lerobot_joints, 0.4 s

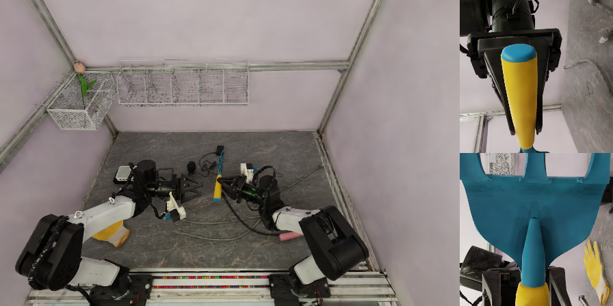R joints 26 86 28 57 -40 89, 300 -37 202, 41 91 -1, 0 -1 -100, 20. L joints -20 82 40 21 63 111, 270 44 202, 8 -98 -17, 1 17 -98, 59. Camera -121 -73 878, 64 0 -77, 0 -100 -1
{"right_j1.pos": 26.4, "right_j2.pos": 86.4, "right_j3.pos": 28.1, "right_j4.pos": 56.8, "right_j5.pos": -39.7, "right_j6.pos": 89.1, "right_grip.pos": 21, "left_j1.pos": -20.2, "left_j2.pos": 82.0, "left_j3.pos": 39.6, "left_j4.pos": 21.0, "left_j5.pos": 63.1, "left_j6.pos": 111.3, "left_grip.pos": 63}

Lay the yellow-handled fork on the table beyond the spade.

{"right_j1.pos": 20.9, "right_j2.pos": 62.1, "right_j3.pos": 33.0, "right_j4.pos": 4.0, "right_j5.pos": -23.5, "right_j6.pos": 86.9, "right_grip.pos": 0, "left_j1.pos": -13.9, "left_j2.pos": 70.8, "left_j3.pos": 27.0, "left_j4.pos": 25.3, "left_j5.pos": 56.5, "left_j6.pos": 104.8, "left_grip.pos": 65}
